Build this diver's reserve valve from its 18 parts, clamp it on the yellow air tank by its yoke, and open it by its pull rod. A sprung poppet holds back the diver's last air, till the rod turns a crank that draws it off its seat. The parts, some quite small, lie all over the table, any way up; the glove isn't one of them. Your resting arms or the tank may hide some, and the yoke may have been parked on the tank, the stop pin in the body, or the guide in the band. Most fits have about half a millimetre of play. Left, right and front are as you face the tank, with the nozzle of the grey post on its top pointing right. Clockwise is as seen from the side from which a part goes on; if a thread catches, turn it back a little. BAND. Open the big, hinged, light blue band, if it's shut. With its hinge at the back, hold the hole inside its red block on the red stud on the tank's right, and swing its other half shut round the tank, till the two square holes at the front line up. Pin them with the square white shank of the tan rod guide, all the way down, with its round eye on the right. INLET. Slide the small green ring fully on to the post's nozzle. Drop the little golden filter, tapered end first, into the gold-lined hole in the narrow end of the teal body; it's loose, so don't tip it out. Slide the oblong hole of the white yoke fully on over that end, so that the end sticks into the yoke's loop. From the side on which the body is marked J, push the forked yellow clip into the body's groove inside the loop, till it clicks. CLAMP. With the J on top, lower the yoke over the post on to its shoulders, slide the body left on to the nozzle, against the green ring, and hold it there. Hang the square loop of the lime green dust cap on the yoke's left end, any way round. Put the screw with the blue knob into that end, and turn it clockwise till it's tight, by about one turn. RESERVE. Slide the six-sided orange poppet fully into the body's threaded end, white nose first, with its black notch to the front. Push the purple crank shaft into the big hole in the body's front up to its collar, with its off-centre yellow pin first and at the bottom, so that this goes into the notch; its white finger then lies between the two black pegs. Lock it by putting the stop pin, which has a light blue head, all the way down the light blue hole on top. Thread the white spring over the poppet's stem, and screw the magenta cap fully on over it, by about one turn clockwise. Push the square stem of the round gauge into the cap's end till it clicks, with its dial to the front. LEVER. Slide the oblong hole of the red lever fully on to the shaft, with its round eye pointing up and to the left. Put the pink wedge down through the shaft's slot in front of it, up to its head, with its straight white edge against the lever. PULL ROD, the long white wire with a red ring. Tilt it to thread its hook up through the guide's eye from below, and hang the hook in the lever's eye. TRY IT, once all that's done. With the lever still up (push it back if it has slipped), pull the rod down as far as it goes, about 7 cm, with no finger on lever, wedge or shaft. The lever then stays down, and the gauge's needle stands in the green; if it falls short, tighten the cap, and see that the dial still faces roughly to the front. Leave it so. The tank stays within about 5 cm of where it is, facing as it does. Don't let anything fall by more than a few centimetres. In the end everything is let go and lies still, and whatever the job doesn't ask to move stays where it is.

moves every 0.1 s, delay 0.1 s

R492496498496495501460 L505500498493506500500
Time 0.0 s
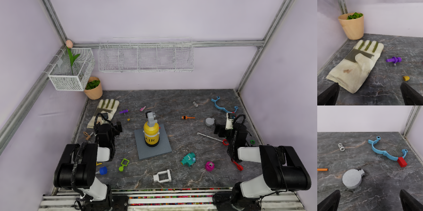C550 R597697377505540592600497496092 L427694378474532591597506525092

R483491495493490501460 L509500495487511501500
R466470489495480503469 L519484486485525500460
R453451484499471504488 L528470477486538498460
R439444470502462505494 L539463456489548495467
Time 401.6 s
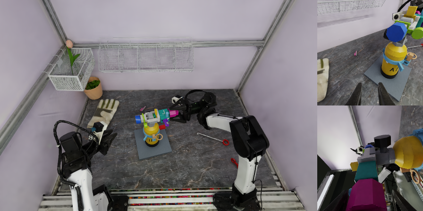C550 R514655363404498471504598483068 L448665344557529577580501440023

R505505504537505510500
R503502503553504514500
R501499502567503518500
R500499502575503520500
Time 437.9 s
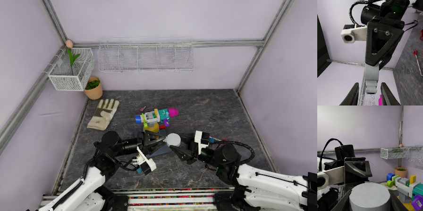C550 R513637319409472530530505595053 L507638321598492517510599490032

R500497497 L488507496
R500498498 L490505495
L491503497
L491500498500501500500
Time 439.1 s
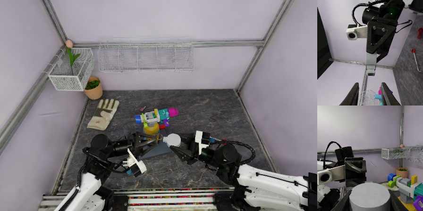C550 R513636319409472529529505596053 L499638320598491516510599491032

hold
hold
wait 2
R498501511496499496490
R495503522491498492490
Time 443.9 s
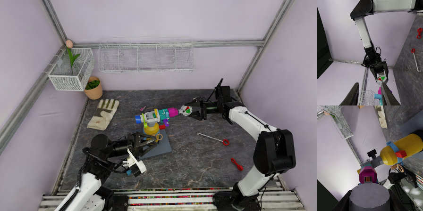C550 R533655369402519504515589458053 L499638320598491516510599491032

R498500504
R499500502
hold
hold
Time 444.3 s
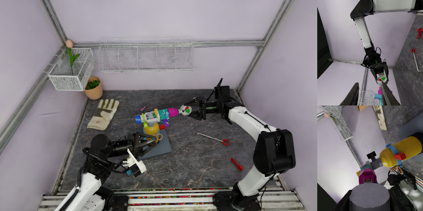C550 R533656370402520506516590459053 L499638320598491516510599491032

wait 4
R499498499
R498498499501500501490
R498499499
R499500500
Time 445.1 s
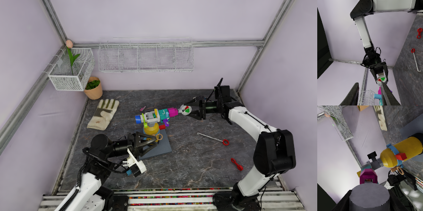C550 R532655370402520506516590460053 L499638320598491516510599491032

R500503500
R501505499
R501505499
R501505499
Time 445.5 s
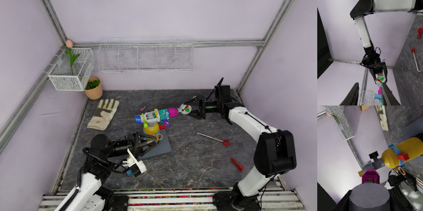C550 R532654370402519507515591461053 L499638320598491516510599491032

R501503500
R501502500
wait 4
R499501500
R497502500
R495502500
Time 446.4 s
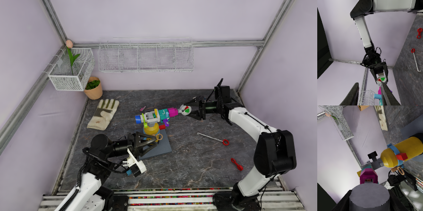C550 R532655370402519507515590460053 L499638320598491516510599491032

R494501499
R491499499
R490499498
R488499498
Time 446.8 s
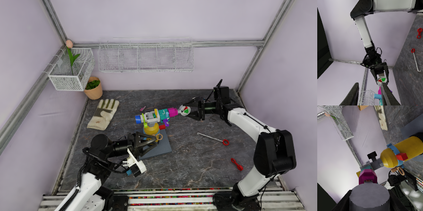C550 R531656370402519506515590459053 L499638320598491516510599491032

R488499498
R489499498
R490499498
R490499498
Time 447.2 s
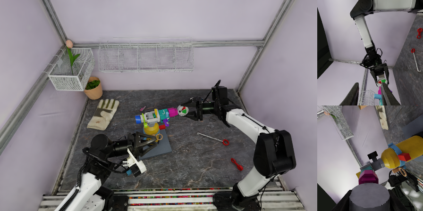C550 R529655369402519506515590460053 L499638320598491516510599491032

R489499498
R490499498
R494499499
R494500499
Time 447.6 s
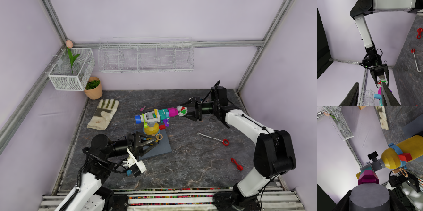C550 R528655369402519507515590459053 L499638320598491516510599491032

R494499499
R494499499
R494499499
R494500499
R494500499
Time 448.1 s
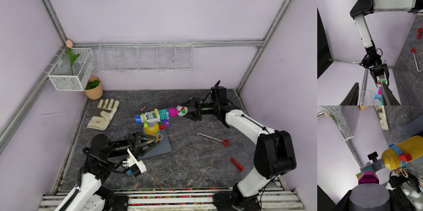C550 R527655369402519507515590459053 L499638320598491516510599491032

R497500499 L495498507491497500500
R500500500500500500490 L490497513483494501500
R500500500500500500524 L479499523468489500500
R500500500500500500524 L472500528457486499500
R512497498499499500521 L466510529447484496500
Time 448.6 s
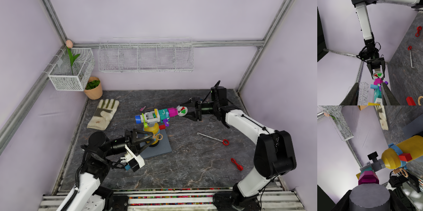C550 R527655369402519507515590459065 L494638326596495527511596476032

R527494496 L465520525441485493500
R537495499502501497500 L467528518440486490500
R542492504506503495500 L470531513441487487500
R536502505512505490486 L476530507444489485500
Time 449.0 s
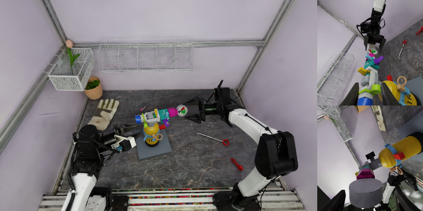C550 R534656370403522509516590459076 L481643336588508548528573437032

R531515504514506486486 L480529503447490484500
R531525504516507480493 L482529498448490482500
R535530505518507476500 L483529495448489480500
R547538502520506467500 L485527492450489479500
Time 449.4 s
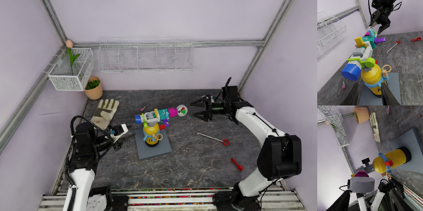C550 R543658372407532519526592472063 L472653340581522554548527417032

R558544499522504459500 L488524491452490478500
R570550488520498451500 L492523489457491478500
R578554479518493445500 L495522487461493479500
R581555466511486443500 L498517487467494481500
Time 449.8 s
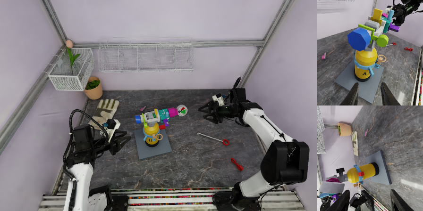C550 R559669372426558534559581490063 L466664339577533554562478425032

R581554455504481443500 L499514487472495482500
R578549445496475446500 L500509488477496484500
R575546437489472449500 L501507489480497485500
R569541429482469455500 L503503491486499488500
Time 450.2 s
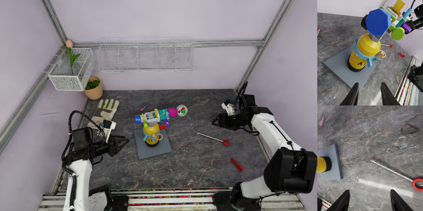C550 R582682362461586532592539508063 L463670337577538552564451441032

R564538423476467460500 L505499492492501491500
R557532423473467466500 L506497494496502493500
R551528424471468471500 L506496495498503494500
R540524437475474479500 L506496495498503494500
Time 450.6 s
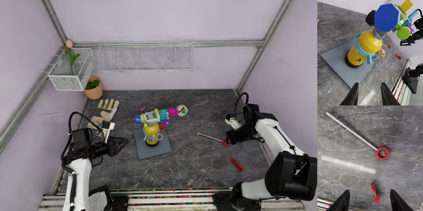C550 R600693344492599509595505531063 L463671336577538551563443447032

R532521449479479485500 L506496495499503495500
R522520461483485491500 L505497496499503496500
R515520468486490494500 L503498497499502497500
R509513477490494497500 L502499498
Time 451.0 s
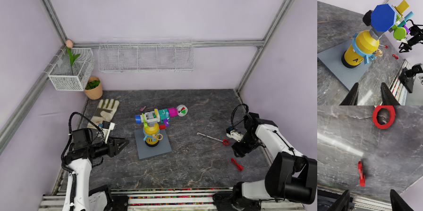C550 R608701331507599493587497549063 L464670335579536549560440447032

R505507484493497498500
R504502489494498499500
R502501489494499500500
R501501488494500501500
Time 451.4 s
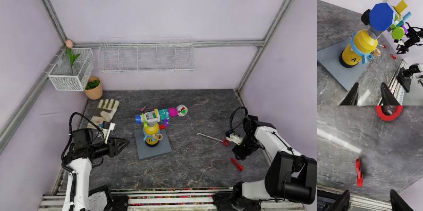C550 R610703329511599491585496553063 L464670335580535548558439447032

R501501487494500501500
R500501488494500501500
R499501489495500501500
R499501492496500501500
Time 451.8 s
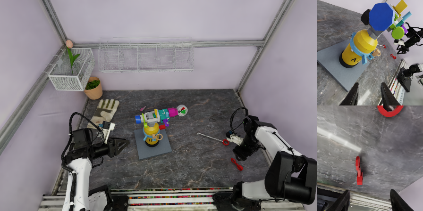C550 R610703328511599489585497553063 L464670335580535548559439446032

R499501495497500501500
R500501498
hold
hold
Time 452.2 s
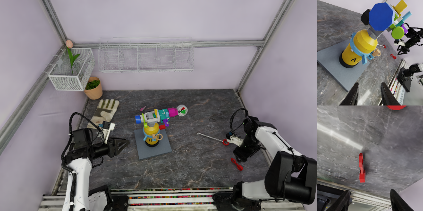C550 R610703326510599486585499553063 L464670335580535548559439446032

hold
hold
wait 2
R503509502502500500500
R506519503503499499500
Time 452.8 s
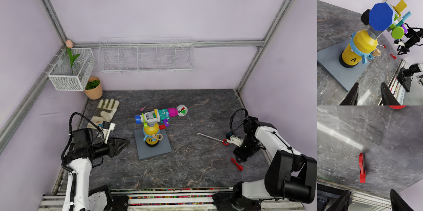C550 R610703326510598486585499553063 L464670335580535548559439446032

R507528500
R507531499
R506525501503499499500
R505519504502499499500
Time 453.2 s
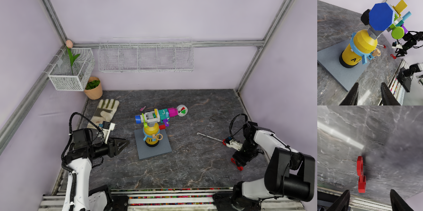C550 R611711323509598484585501553063 L464670335580535548559439446032

R508509512504499499500
R510502515504500498500
R510500513504500498500
R509499511503500499500
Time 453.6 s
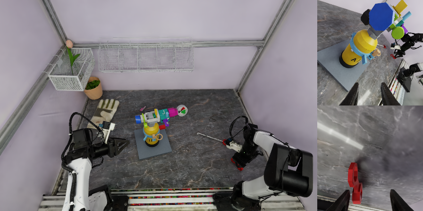C550 R613715324509598484585501553063 L464670335580535548559439446032

R509499510
R510499509
R507498509
R505498509503499499500
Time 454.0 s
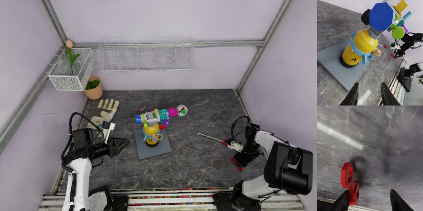C550 R615716324509598484585501552063 L464670335580535548559439446032

R499490509502499500500
R494483508502500501500
R491481508501499501500
R488483505501498501500
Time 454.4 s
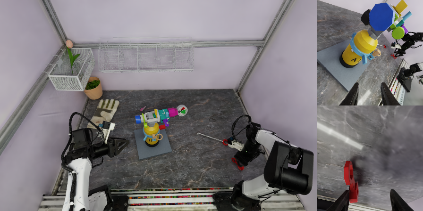C550 R615714325509598484585501553063 L464670335580535548559440446032

R488486504501498502500
R489487504
R490488506502499502500
R492490507
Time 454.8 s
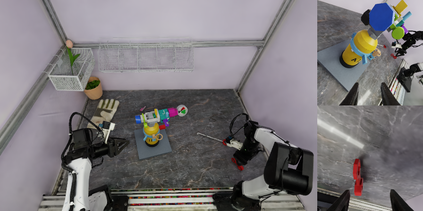C550 R612711325508598482583503555063 L464670335580535548559440446032

R494492506
R496493505
R496493506503501500500
R496493506503501500500
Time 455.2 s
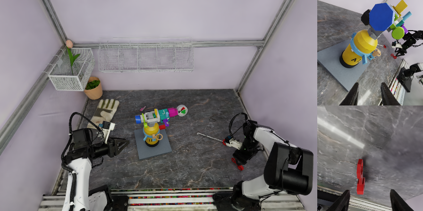C550 R612711325508598482583504556063 L464670335580535548559440446032

R497493506503501500500
R498494505503501501500
R498496503
R499499501
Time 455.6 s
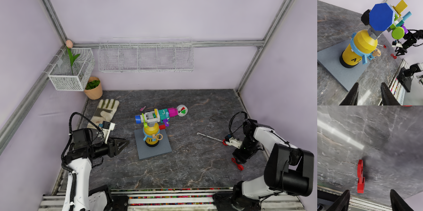C550 R611709326508598484583503556063 L464670335580535548559440446032

hold
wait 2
R507509495500500499500
R514518491500499498500
R513523489
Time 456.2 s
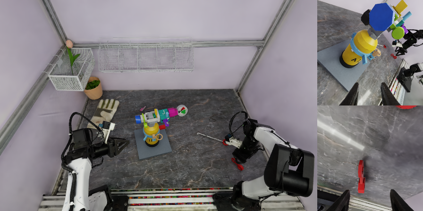C550 R611710326507599484583503555063 L464670335580535548559440446032

R510523490
R510516501500498497500
R513510508501498497500
R515508508
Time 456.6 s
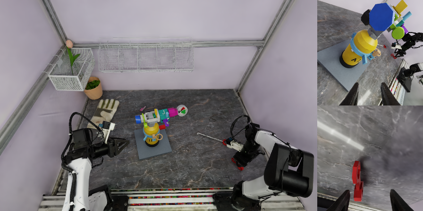C550 R613714324507599485584503555063 L464670335580535548559440446032

R516505508
R514503507500498498500
R512502506499498499500
R510502505
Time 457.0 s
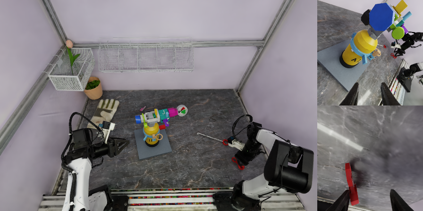C550 R616715326507599486584502555063 L464670335580535548559440446032

R510502504498499500500
R507503501
R505504498
R502500494496499499500
